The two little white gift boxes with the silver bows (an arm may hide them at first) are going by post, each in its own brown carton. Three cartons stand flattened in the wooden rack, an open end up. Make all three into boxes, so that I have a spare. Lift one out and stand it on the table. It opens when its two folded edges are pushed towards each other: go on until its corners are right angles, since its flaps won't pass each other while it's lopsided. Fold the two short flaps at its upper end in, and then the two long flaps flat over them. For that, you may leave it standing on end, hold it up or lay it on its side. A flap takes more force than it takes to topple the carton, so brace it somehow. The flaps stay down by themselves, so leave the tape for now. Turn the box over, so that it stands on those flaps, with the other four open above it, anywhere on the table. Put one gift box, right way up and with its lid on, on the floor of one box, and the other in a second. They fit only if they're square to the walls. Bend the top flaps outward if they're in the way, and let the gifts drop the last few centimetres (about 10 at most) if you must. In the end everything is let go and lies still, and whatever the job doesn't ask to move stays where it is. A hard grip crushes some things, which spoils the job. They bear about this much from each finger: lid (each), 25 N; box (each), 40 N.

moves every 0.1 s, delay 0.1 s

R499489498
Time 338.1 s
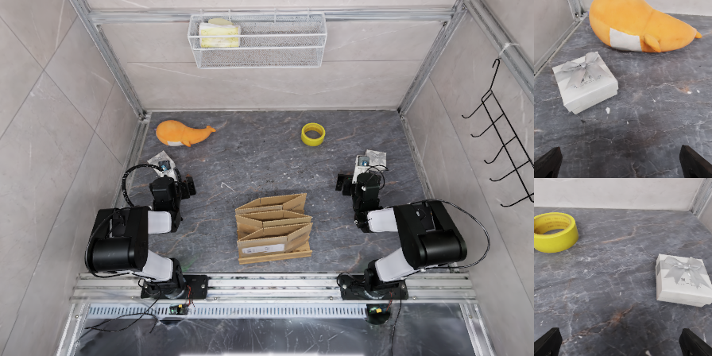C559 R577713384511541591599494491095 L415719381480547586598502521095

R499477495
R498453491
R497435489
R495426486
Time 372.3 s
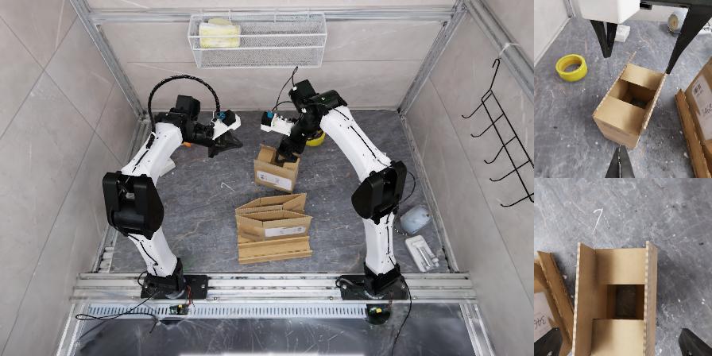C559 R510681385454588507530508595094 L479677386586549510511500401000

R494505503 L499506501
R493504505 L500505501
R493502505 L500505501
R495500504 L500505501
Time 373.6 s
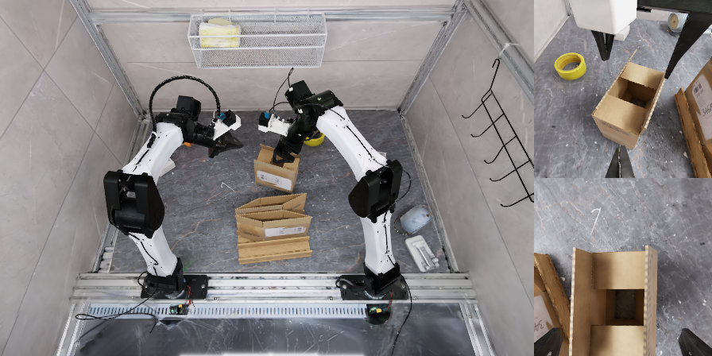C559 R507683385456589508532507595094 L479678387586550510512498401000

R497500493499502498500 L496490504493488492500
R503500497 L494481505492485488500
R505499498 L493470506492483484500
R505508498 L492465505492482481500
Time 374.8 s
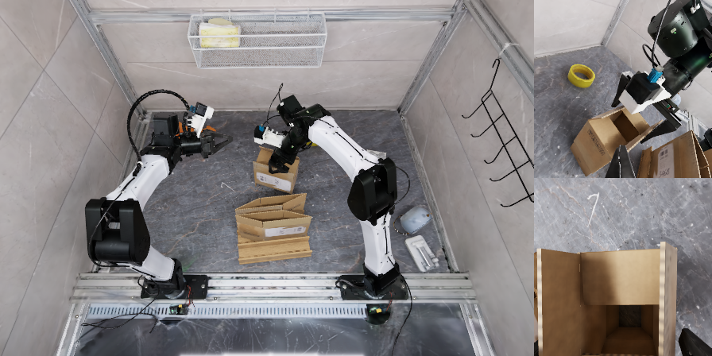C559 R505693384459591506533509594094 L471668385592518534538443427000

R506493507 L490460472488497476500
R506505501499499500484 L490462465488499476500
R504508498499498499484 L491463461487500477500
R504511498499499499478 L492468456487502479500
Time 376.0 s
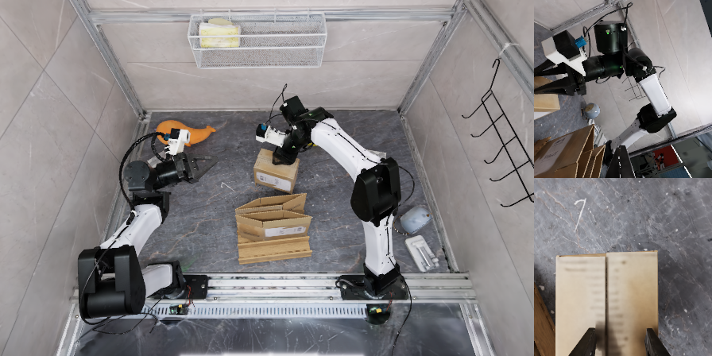C559 R506696388457590513535503594036 L466656358595490530502408461000

R505504493 L498493495504498498500
R505504492 L498493496504498499500
R505504491498499498500 L498495497503497499500
R505504491498499498500 L498496498503497499500
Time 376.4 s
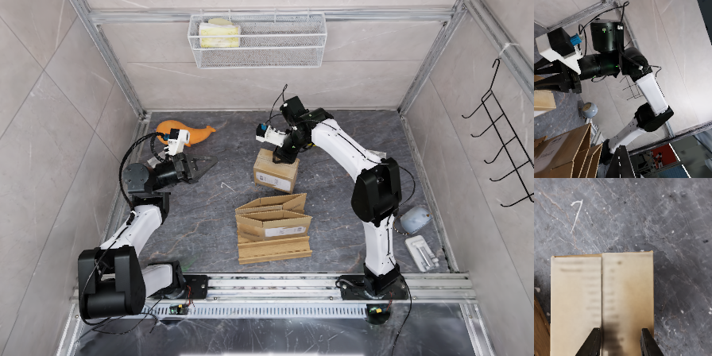C559 R506696388457589514535502594033 L466655357595489529501408460000

R505503492498499498500 L499497499502498499500
R504503493497499498500 L499498501
R503503494497500498500 L499499502
R502499494499500498500 L499500502
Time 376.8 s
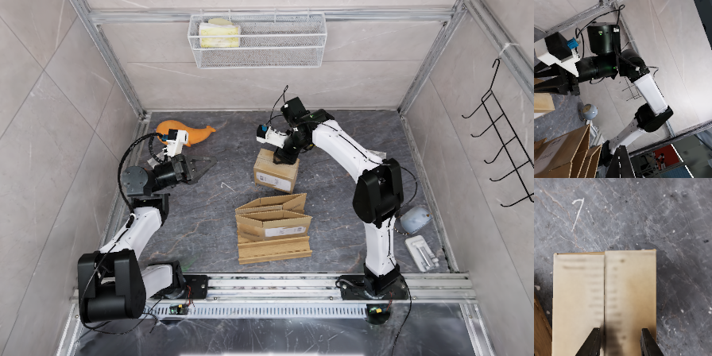C559 R506696387457589514534501594033 L465654356594488530501409458000

R502494494500500497500
R501490494
R500485497
R499485500502500500540
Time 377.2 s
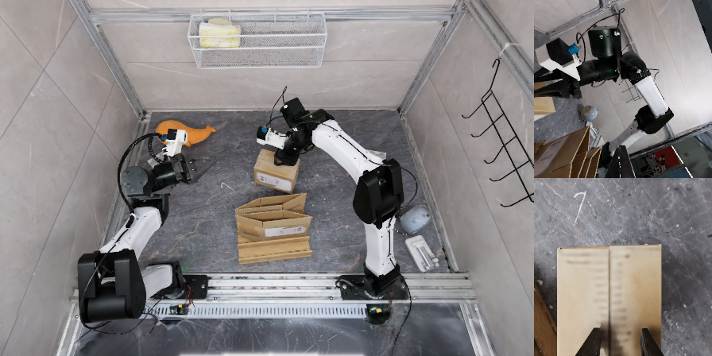C559 R508696384461591511533503594033 L465654356594487531501409458000

R496485505503500502540
R494486509505501503540
R493486511506501504524
R493487512507501504514
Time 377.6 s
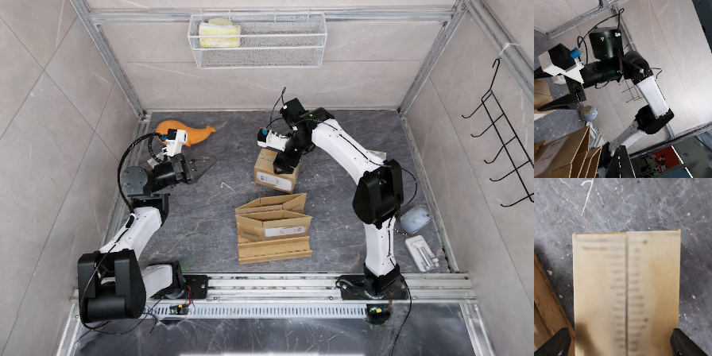C559 R509696382463593508533505594092 L465654356594487531501409458000

R492487512507500504500
R492487512507500504500
R493487511506500504500
R494491508504500503500
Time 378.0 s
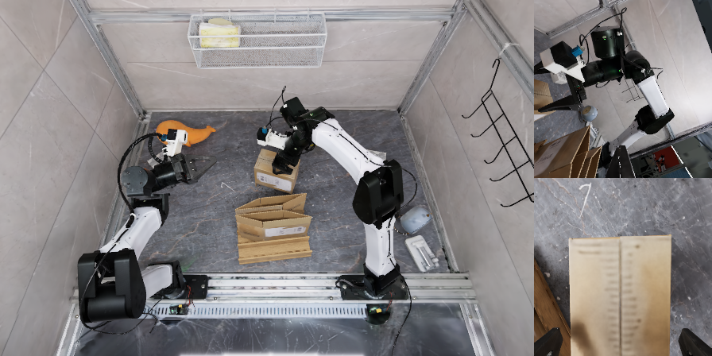C559 R508694384461592512533502594094 L465654356594487531501409458000

R497495504502500502500
R498498501
hold
hold
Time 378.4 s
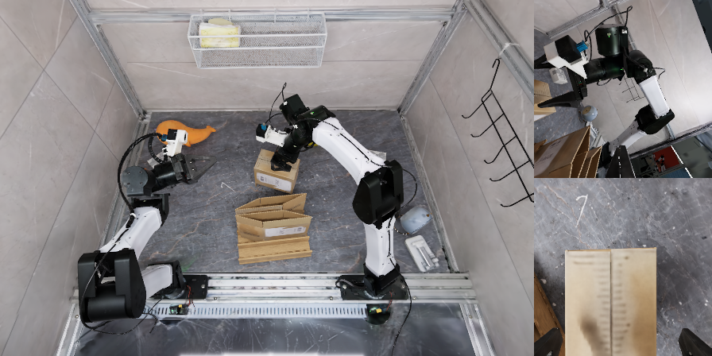C559 R507692386460591514533500594094 L465654356594487531501409458000

hold
R497500495499500499500
R494500492498500497500
R495500493498500497500
R499502495498501497500
R504508498497501496500
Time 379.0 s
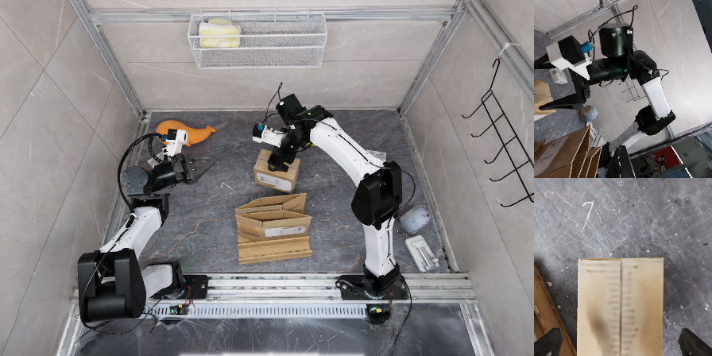C559 R504690384459590514532499595094 L465654356594487531501409458000

R507510498497502496500
R506509499497502497500
R505509499497502497500
R505509499497501497500
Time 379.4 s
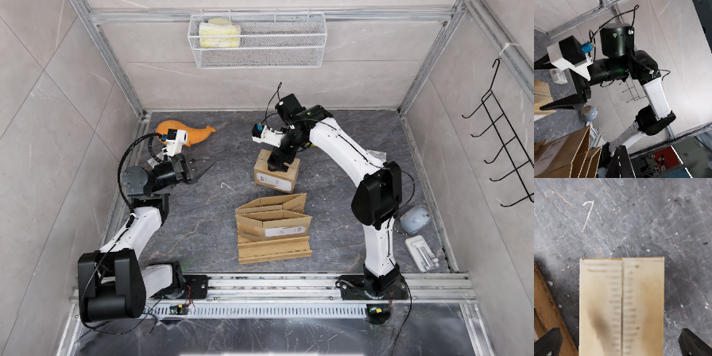C559 R505690384461591514533499595094 L465654356594487531501409458000

R504508500498501498500
R502507500
R501506500
R500505500
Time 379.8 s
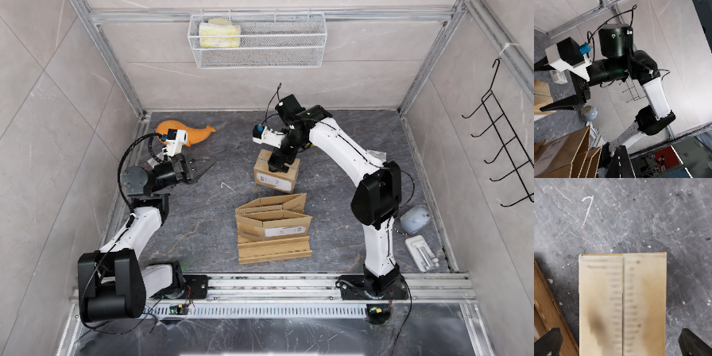C559 R505691383462592513533500594094 L465654356594487531501409458000

R501505500
R500504500
R500502500
hold
hold
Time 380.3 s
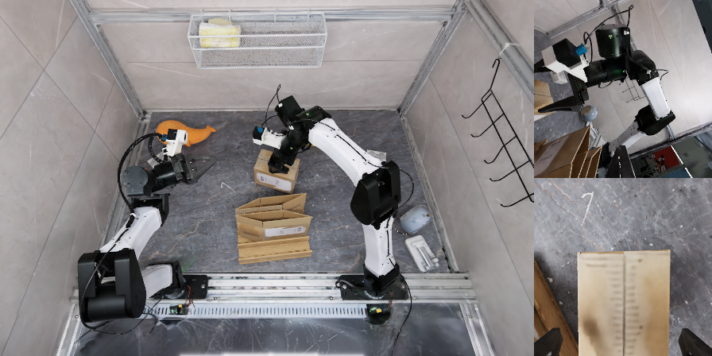C559 R505692383463592512533501594094 L465654356594487531501409458000

hold
R500507501
R500514501
R500522500
R499522502
R499516504503500502500
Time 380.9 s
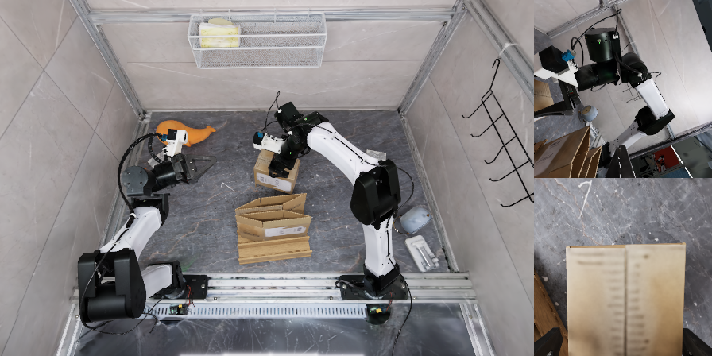C559 R506701382465593510533503594094 L465654356594487531501409458000

R498509505504500502500
R497499507504500503500
R497494506504500503500
R498492505503500502495
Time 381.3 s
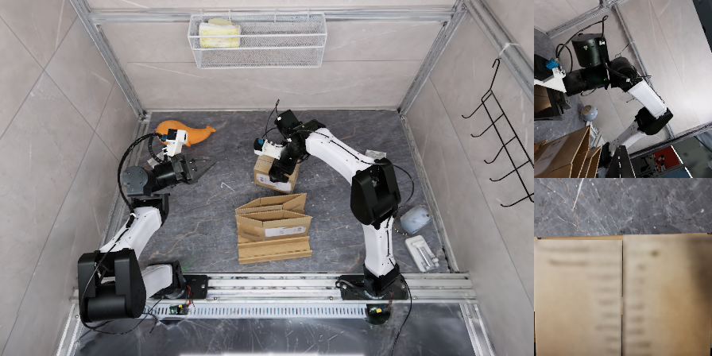C559 R506705383464593510533502594094 L465654356594487531501409458000

R499493503502500502495
R500493502502500501492
R500493501502500501492
R500481501501500501492
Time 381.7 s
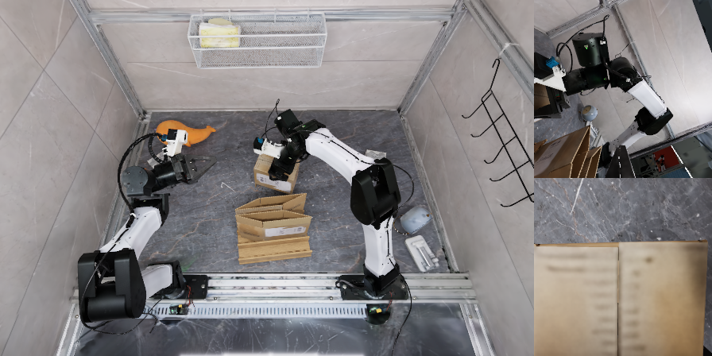C559 R506705383464592511533501594086 L465654356594487531501409458000

R500469501501500502492
R496456506501507509495
R492450510501514517495
R490454511499521525506
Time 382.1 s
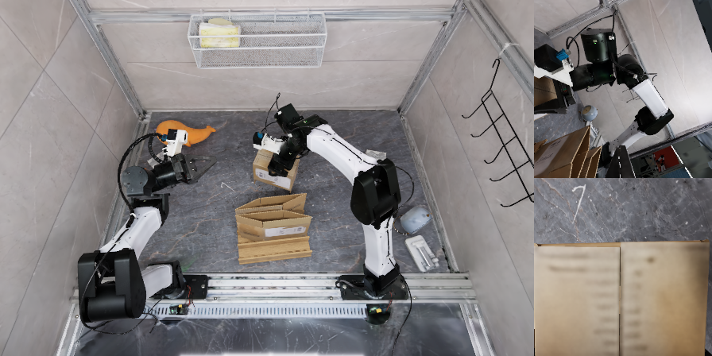C559 R505699385461591514538502593086 L465654356594487531501409458000

R486453513499525531500
R483452512498525537500
R481451513498525540500
R482447512497523542500
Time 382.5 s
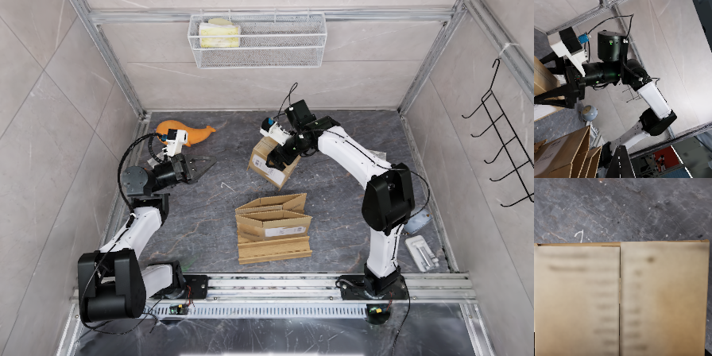C559 R504691387443579523558519579086 L465654356594487531501409458000

R483440511497521544500
R487433506497517546500
R490429500496514548500
R495426490495510548500
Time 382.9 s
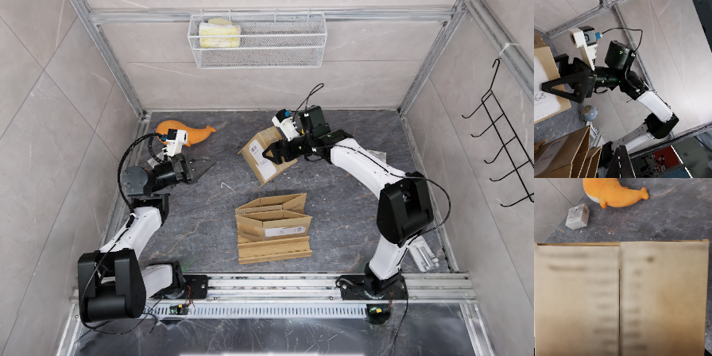C559 R504683388424557533563548561086 L465654356594487531501409458000

R499423483494506549500
R504422471493500549500
R510421462493496548500
R514426451493491544500 L511499502
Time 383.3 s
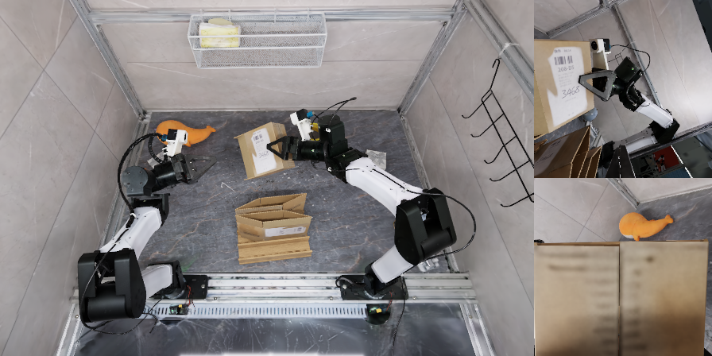C559 R507671380410526535541579546086 L465654356594487531501409458000

R517430444494487541500 L522499504
R514440450497487533500 L529497505
R512449458500488526500 L528493507503497500500
R507459473503492517500 L516489508505495500500
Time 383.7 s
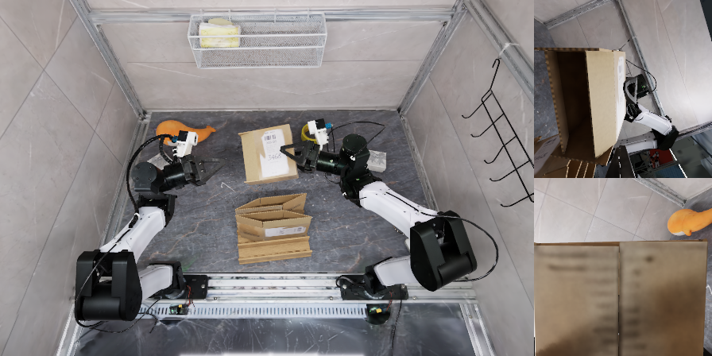C559 R512660367404498526508592537086 L473657356595489528500407463000

R504469483505495511500 L506488507506495500500
R503476491506497506500 L501487505506496500500
R502481494506499504500 L500486503506497500500
R502484495506500503500 L501486501506498500500
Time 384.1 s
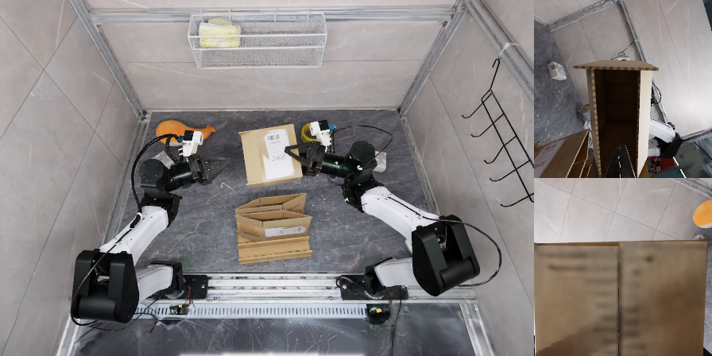C559 R512656363403492522500593536086 L475658358594489531502407463000

R502485496506500503500 L501486500506499500500
R502487497506500502500 L501487499506499500500
R502491498504500502500 L501492499504500500500
R501496500 L501497499
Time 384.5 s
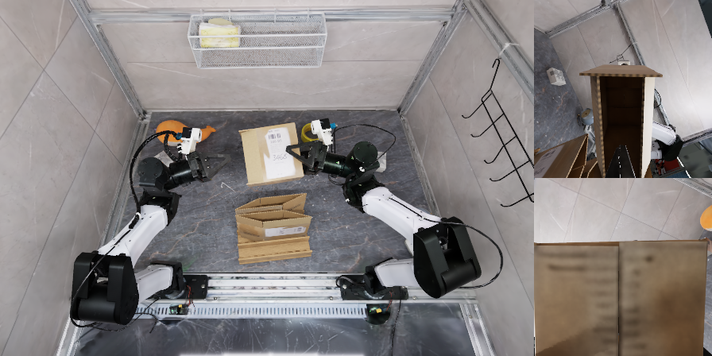C559 R513653362403489521498591541086 L475654358594488532502409458000

R500498501
hold
hold
hold
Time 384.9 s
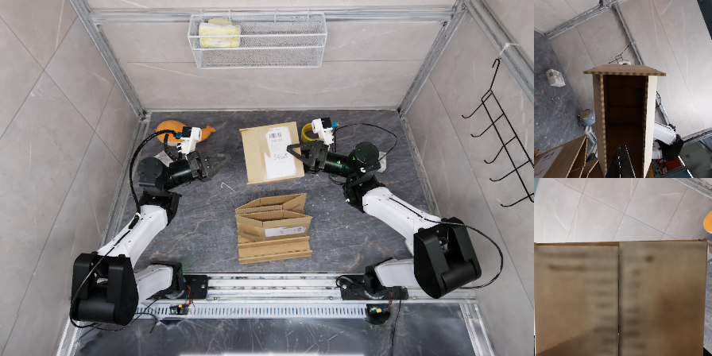C559 R513652362403487521497591542086 L475654358594488532502409458000

L508499501
L515498502500501501500
L525496504
L529498507499500501500
L531502510497499501500
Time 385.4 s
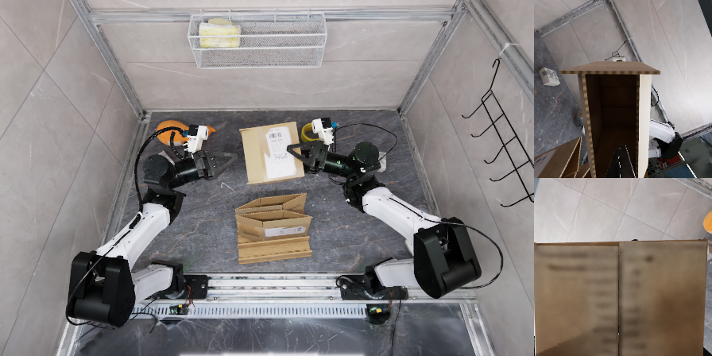C559 R513652362403487521497591542086 L482651357595487527500411455000

L530505513496498501500
L528505514497497501500
L528504513498496501500
L523504512498496501500
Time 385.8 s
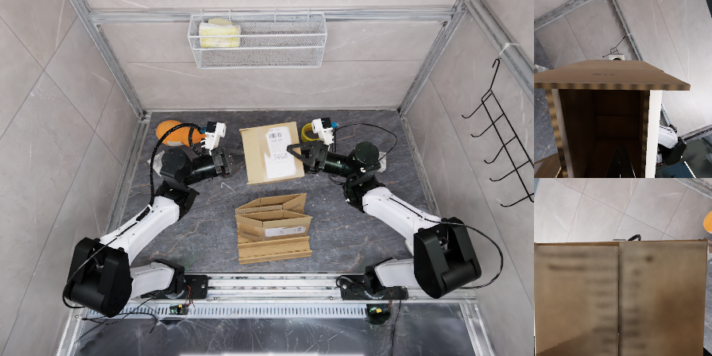C559 R513652362403487521497591542086 L493651359596488527500410457000

L518504511499496501500
L509504510499497501522
L504504507499498501522
L501502505499499500540
